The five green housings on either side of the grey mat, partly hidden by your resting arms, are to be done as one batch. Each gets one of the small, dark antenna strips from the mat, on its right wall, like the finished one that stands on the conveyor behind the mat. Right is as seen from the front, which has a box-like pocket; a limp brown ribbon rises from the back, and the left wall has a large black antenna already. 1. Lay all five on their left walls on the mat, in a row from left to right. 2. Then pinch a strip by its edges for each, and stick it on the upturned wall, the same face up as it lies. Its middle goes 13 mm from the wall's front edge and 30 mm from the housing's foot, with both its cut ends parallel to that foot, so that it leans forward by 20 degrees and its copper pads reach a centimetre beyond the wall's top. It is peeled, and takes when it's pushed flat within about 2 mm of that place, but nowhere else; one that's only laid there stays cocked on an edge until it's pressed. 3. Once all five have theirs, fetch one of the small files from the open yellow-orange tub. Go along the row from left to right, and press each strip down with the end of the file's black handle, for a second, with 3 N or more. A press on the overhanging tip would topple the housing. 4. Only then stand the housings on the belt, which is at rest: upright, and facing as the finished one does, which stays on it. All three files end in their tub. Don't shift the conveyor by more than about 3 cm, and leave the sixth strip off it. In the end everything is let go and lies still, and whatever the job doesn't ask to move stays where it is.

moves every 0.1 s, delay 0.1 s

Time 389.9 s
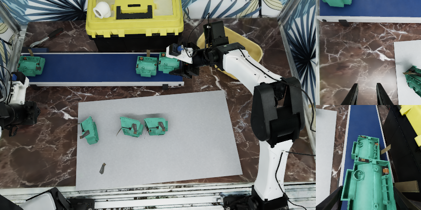C567 R511693375422559520506476597071 L400685325499591542600500502031

R499519504503496502490
R499518503502496502490
R499515502501497503490
R499513502501498503490
R499511502500498503490
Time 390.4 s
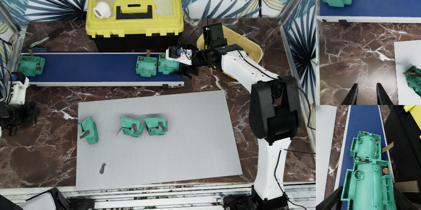C567 R511696376421559520504473596071 L400685325499591542600500502031

R500511501500498503490
R500511500499498503490
R500511500
R500507499
R499503498
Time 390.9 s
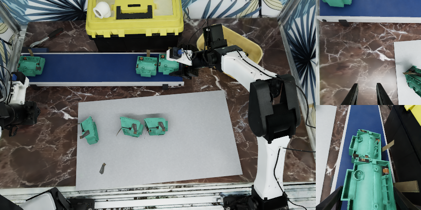C567 R511698376420557519503473596071 L400685325499591542600500502031

R499501498
R500501498
hold
hold
R500503500
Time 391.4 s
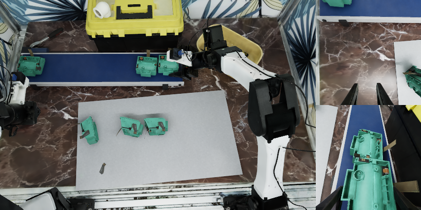C567 R510699376419556518503473596071 L400685325499591542600500502031

R500506500
R500505500
R500508500
R500509500
R500509500
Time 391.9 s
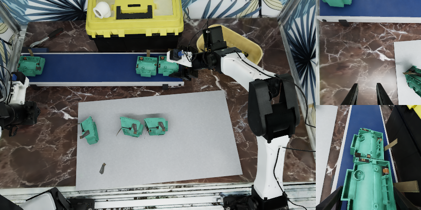C567 R511700376419556518503473596071 L400685325499591542600500502031

R500509500
R500507500500501499524
R500504500500501499524
R500503500500501499517
R500503500
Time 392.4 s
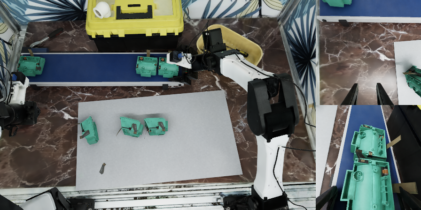C567 R511701376419556519503472596092 L400685325499591542600500502031

R501503500
R501503499
R501503499
R501503499
R501502500
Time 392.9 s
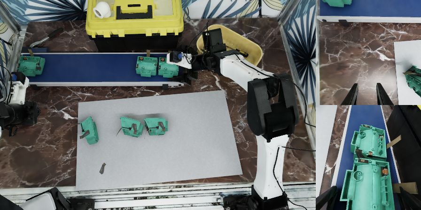C567 R511702376419556519503472596092 L400685325499591542600500502031

R501502500
hold
R501502501
hold
hold
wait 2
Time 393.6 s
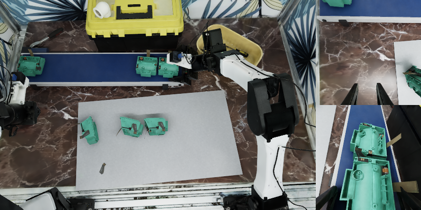C567 R511702376420556519503472596092 L400685325499591542600500502031

R504497497499499500500 L515499497505494501514
R509495495 L529499494509489502514
R509493494 L531498494510488502508
R513489495 L529493496511487502515
R516484495500500500500 L527494499512487502515
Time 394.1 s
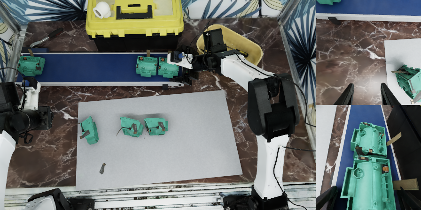C567 R512702375420557518504474596092 L410685322497588547600500505047

R518480497 L529498496510488502508
R523475495501504500500 L532497495511488502515
R526469493502507500500 L530495497513487502515
R525468492502508500500 L526496498512487502508
R525470491501511500500 L526496497513487501514
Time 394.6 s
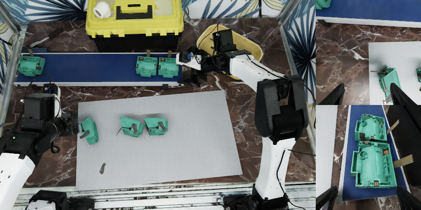C567 R520701373422559519508479597092 L427685319493583556600502509073

R525476489499514499500 L526494498513486501514
R523482488498514499500 L524494498513487500508
R524482490498515499500 L525494498513487500500
R524481493499516500500 L525496498513486500500
R525482491499516499500 L529498497513488501500
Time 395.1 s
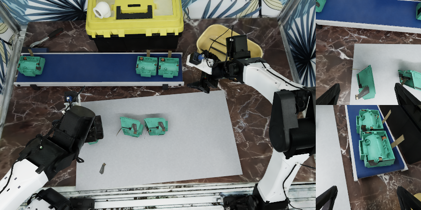C567 R530697366427563527523485596092 L443684317490576564599502513086

R525482491499516499500 L530496497514488501500
R524482492499516499500 L530492499515488500500
R525483491499517499500 L533488500516489499500
R518484496501512499500 L519487502513489499500
R518485495501512499500 L519489500513490499500
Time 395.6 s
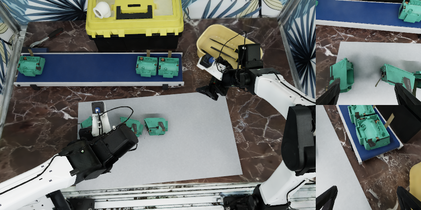C567 R539696360436567536542492591092 L460686314486569571599503516086

R520485495500513499500 L522492498512491501500
R524486489499515499500 L532495496513493502500
R519485494500512499500 L521495498511494502500
R518486493500512499500 L519496498511493502500
R519488491499512499500 L521498497511494503500
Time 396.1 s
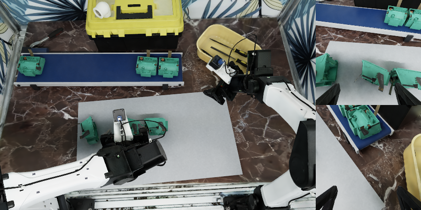C567 R546694356443570542555494583092 L473687312484562577598501520086

R523490486497514499500 L532501495512495504500
R519488491499511499500 L521501496510496504500
R518488491499512499500 L518502497511495503500
R519489489498512498500 L519504497511495504500
R524490485497514498500 L529509495512497505500
